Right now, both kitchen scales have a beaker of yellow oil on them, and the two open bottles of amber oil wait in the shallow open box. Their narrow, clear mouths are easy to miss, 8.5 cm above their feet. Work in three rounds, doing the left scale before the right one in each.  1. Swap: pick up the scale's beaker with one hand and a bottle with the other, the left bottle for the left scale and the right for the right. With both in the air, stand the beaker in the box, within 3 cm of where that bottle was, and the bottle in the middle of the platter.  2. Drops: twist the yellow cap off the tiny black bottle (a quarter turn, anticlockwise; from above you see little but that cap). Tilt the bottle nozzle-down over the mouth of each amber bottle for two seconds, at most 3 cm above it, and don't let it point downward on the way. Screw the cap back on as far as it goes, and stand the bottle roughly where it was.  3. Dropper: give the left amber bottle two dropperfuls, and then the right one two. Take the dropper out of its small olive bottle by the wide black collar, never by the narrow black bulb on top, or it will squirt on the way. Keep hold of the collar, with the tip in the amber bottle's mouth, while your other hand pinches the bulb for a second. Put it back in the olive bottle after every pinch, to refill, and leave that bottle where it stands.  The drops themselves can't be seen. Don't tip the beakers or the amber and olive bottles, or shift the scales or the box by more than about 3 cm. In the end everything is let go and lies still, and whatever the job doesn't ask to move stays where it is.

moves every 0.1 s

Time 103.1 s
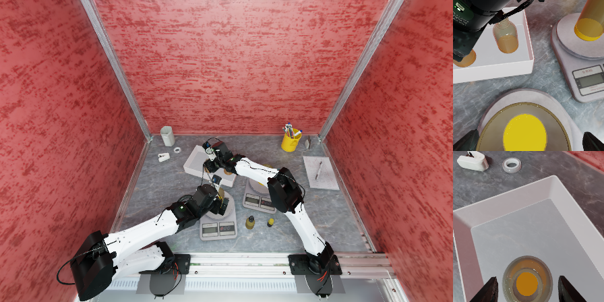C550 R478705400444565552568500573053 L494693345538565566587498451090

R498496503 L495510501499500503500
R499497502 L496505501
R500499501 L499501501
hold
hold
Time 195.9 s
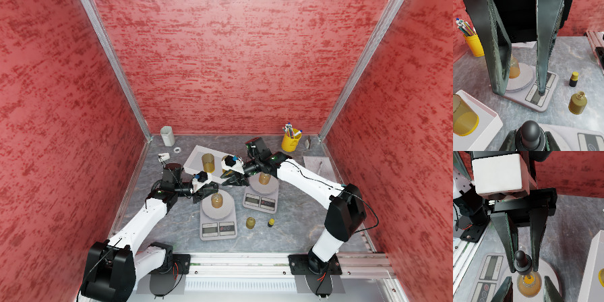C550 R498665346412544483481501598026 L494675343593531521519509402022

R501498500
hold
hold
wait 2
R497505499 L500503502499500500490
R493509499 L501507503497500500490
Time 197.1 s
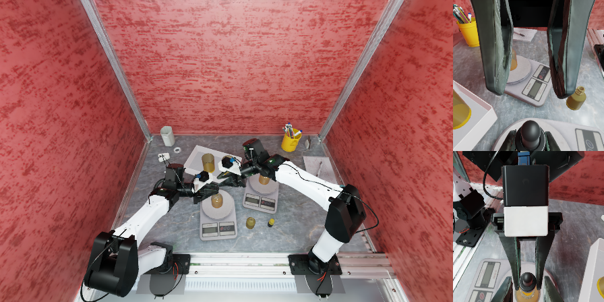C550 R494665345410541484480497598026 L494680344592535519519502402022

R492527502496500497500 L501505501
R493528502496500497500 L501503501
R493529501496500496500 L501501501
R494529500496500497500 L501501501
R494528500496501497500
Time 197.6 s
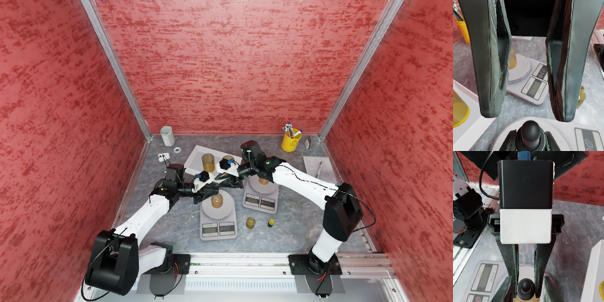C550 R492668345410541483480496598026 L494681344592535518519501402022

R496526500496501497500 L501501501
R497524501496501496500
R498521501496500496500
R498521501496500496500
R498521500496500496500
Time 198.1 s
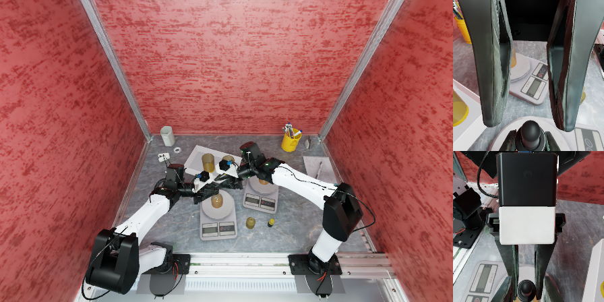C550 R492669345410541484481497598026 L494681344592535518519500402022

R498520500496500497500
R499518500497500497500
R500512499498500498500
R500506500
hold
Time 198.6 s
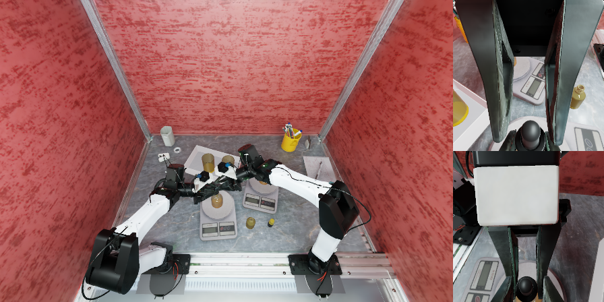C550 R492674345411543483481500598026 L494681344592535518519500402022

hold
hold
hold
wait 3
R500500500500500500475
R500500500500500500475
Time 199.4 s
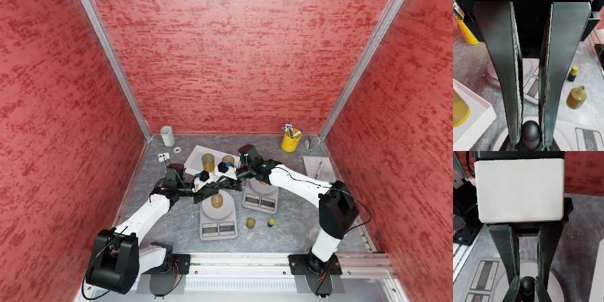C550 R492674345411543483481500598009 L494681345592535518519500402022

R500500500500500500490
R500500500500500500494
R500500500500500500495
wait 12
R500500500500500500521
R500500500500500500521
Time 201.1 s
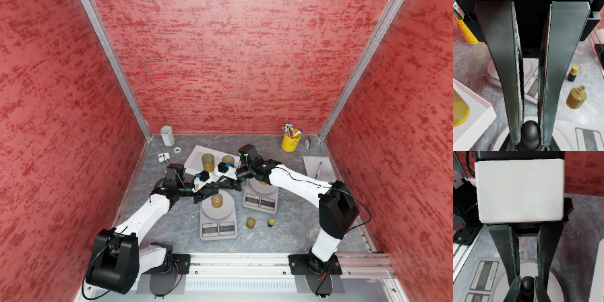C550 R491674345411543483481500598017 L494681345592535518520500402022

R510492503500500500515
R521484505
R525479505 L500492498504500499490
R527472504 L500484496508500498490
R518469498502496503500 L499473493512500497490
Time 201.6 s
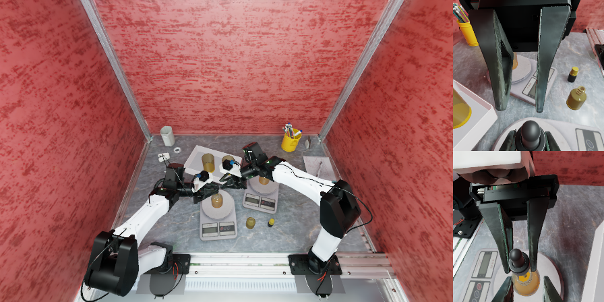C550 R497675348413546484484503599025 L494679344592534520520504402022

R511470493502494504500 L499466492516500496490
R506475492502493504500 L505471489514501496490
R506479493501493504500 L511477487512501496490
R507482496501494504500 L523493483505501497490
R508485497501495503500 L530506481500499497490
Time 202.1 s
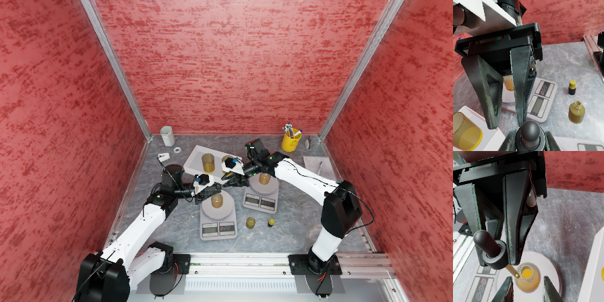C550 R499670347413545480478501598025 L499669338594526521516518403022

R507488498500495503500 L531513484497498497490
R512490500499495502500 L531512487497495497490
R516490502499495502500 L532508490498494496490
R520491503499495502500 L534508489498494495490
R525491503499494502500 L534509491497493495490
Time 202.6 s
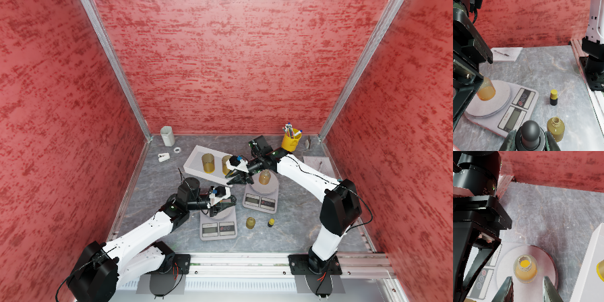C550 R504670349414546479476500597025 L513675328595527515513512402022

R529491503498493503500 L534508491497493495490
R532491504498493503500 L534505491498493495490
R532492502497493503500 L531505492499493495490
R529492498497493503500 L526506495499492495490
R524491495497493503500 L520507497500493495490
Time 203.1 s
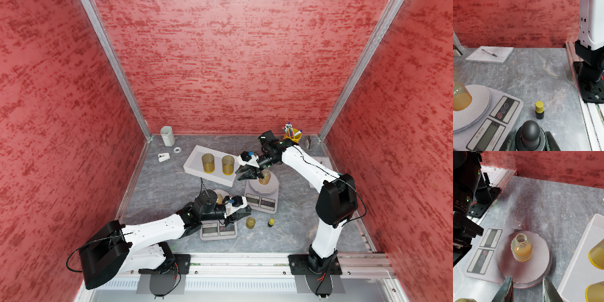C550 R515670355415546475472499596025 L527681321595527515514507401022

R516490493497495503500 L512502501501493495490
R511489492497496503500 L507503503501494495490
R508489492497497503500 L504504503501495495490
R507489495496498504500 L504508501501497496490
R506489497496498504500 L502507499501498497490
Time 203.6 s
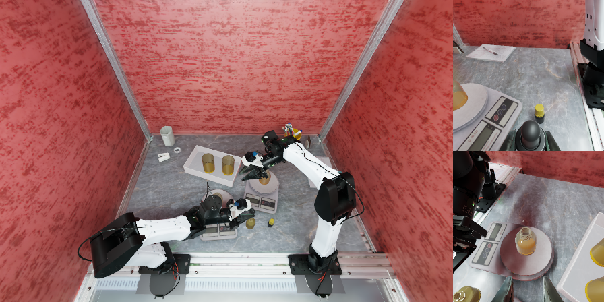C550 R518670354416547472468498595025 L531685321595526518517506402022

R504489497496499504500 L501503500502498496490
R503489496496499504500 L499502500502498496490
R502488495497500504500 L499506500501498497490
R502488496497500504500 L498508499
R502488496497500503500 L499507499
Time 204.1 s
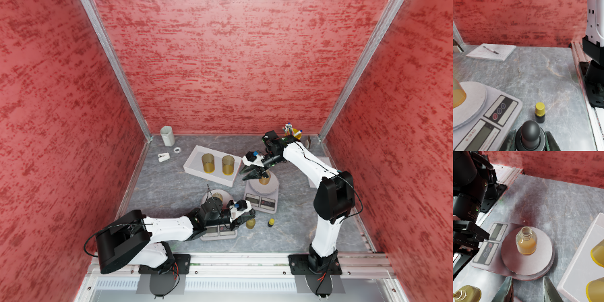C550 R519670354416546471467499594025 L531687321595525519518506402022

R502489496497500503500 L498504499
R501491497 L499500499501499497490
R501494498 L498498499501499497490
R500496499 L498499499
R500498500 L498500499
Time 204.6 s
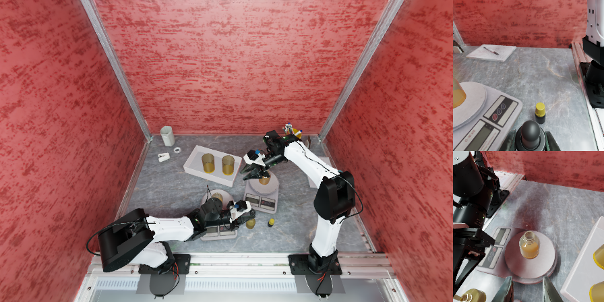C550 R519668353415543470467501594025 L531688321595523519518506402022

L498501499
L498501499
hold
hold
hold
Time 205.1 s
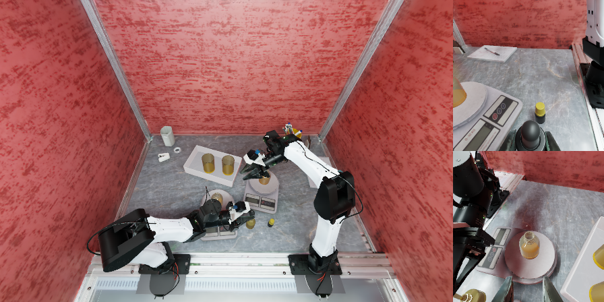C550 R519668353415543470467501594025 L531688321595522520519506402022

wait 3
L500504500500500502490
L500507501
L500508501499500502490
L501510502499500503490
L501509502
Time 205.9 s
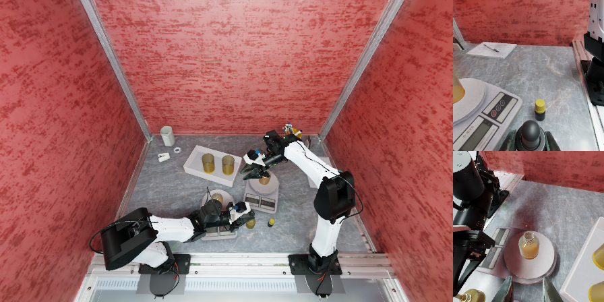C550 R519668353415543470467500594025 L531690321595524520519505402022

L501508502499500502490
L501506502
L501502502
hold
hold
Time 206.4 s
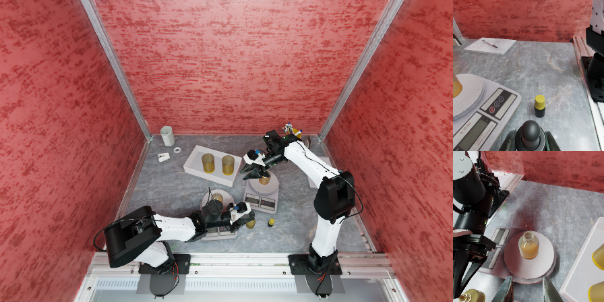C550 R519668353415543470467500594025 L531693321595526520519504402022

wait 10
L502506500500500501490
L503515500499500503490
L503521501498500504490
L503520502498500504490
L502511501
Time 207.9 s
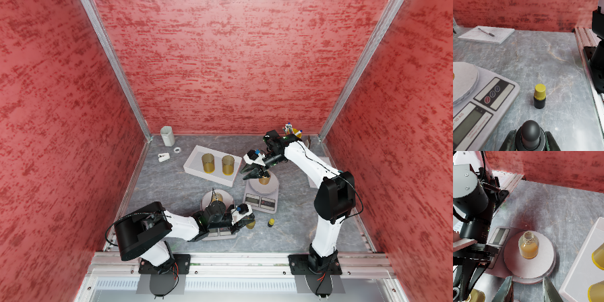C550 R519668353415543470467500594025 L532700322593532519519502402022

L502507501
L501505501500500500490
L501508500500500501490
L500506500
L500506500499500501490
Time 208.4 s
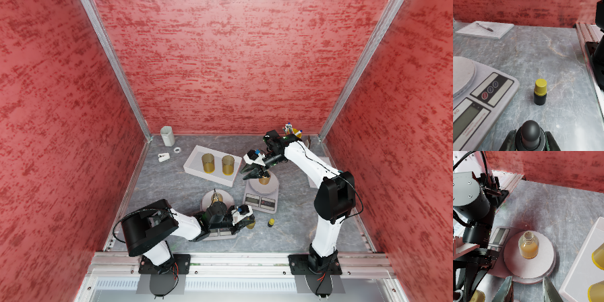C550 R519668353415543470467500594025 L532703322593533518519502402022

L500507500499500502490
L500509500
L500509500499500502490
L500506500
L500502500
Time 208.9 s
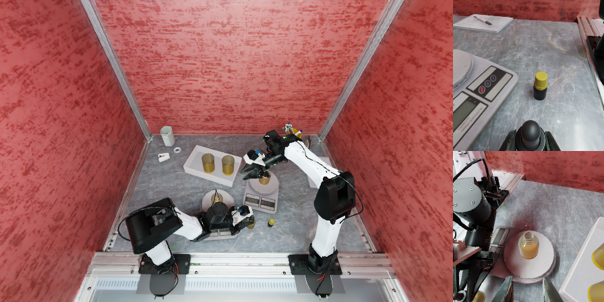C550 R519668353415543470467500594025 L532706322592536518519501402022

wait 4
L499493500501500499490
L499486500502500498490
L497474499503500496490
L496465499504500494490
L494461498504499493490
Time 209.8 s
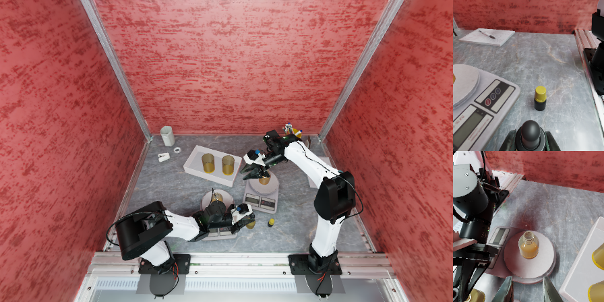C550 R519668353415543470467500594025 L532697322594528519519504402022

R499500499 L493463497504500494490
R493499497 L492465496504500494490
R488498495500502500500 L492466496504500494490
R484496494 L484470502503500496490
R481495494501503500500 L476473508503500499490
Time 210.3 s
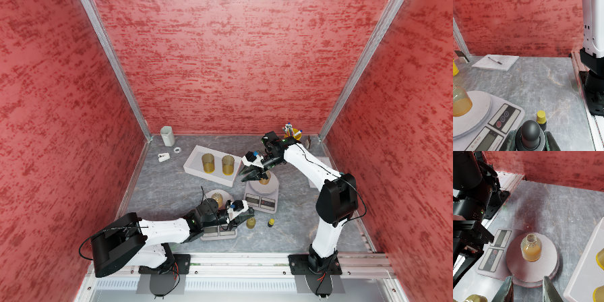C550 R517668351415543471468501595025 L529681322596516521520509402022

R485495499501503500500 L479484509
R487497502501504500500 L476492510499501504490
R488498502500504500500 L473498512498503507490
R487498500500504500500 L465496517497502507490
R485497499501503501500 L464492515498504507490
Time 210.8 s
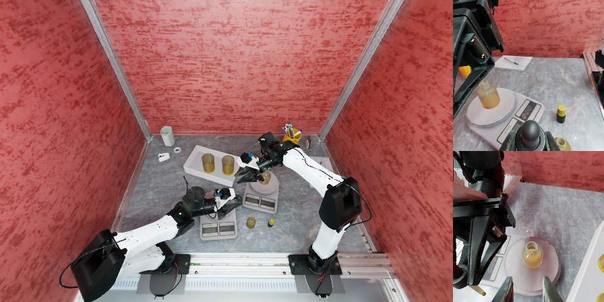C550 R513667349414544473471502596025 L517674331595517526525511404022

R484496500501504501500 L465494511497505507490
R484495500501504501500 L466496510496506508490
R482494500501505501500 L466497509496506508490
R481493500502505501500 L467496507496507508490
R481493500502506501500 L470496504496507508490
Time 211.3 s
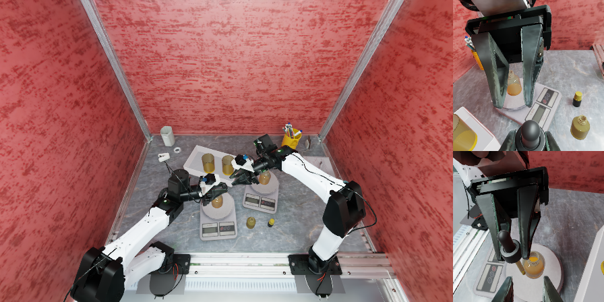C550 R507667346413544476474503597025 L502668342593524528526514404022

R485494502502505501500 L480500498495507506490
R485494503502505502500 L484507496494507505490
R484494503502505502500 L486512495494506505490
R483495502502504502500 L485510499495504504490
R486494503502503502500 L490506496496504503490
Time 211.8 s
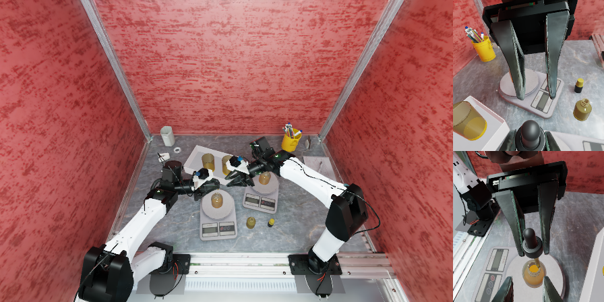C550 R502666345413544479478503598025 L495670345592530525522513403022

R489494505502503502500 L495507493497504501490
R491495505502503502500 L498509492497504500490
R491495503503502501500 L499510493497503500490
R491496502503501501500 L498513493496502500490
R492495502503501502500 L498515493496502500490
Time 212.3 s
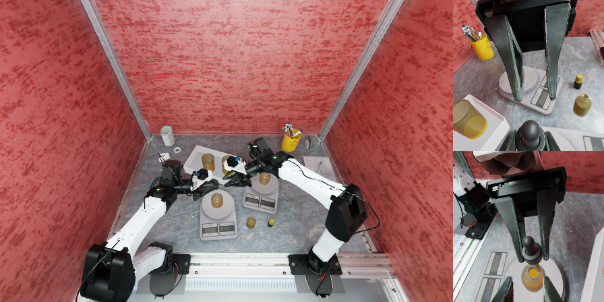C550 R500666345413544481480503598025 L494671345592531523520514403022

R492494503503501502500 L498516493496501500490
R492494504503501502500 L499514494497501499490
R493495503503500502500 L499510494497501499490
R494495504503500502500 L499507495497501499490
R494494504503500502500 L499505495497501499490
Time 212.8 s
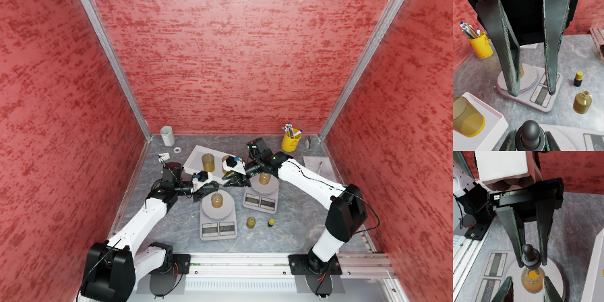C550 R500666345412545481480503598025 L494674345592531523520514403022

R494495504503501502500 L499505495496501499490
R494495504503500502500 L499506494496501499490
R495495504502500502500 L499506494496501499490
R497496504 L499506494496501500490
R497496503 L499503496497501500490
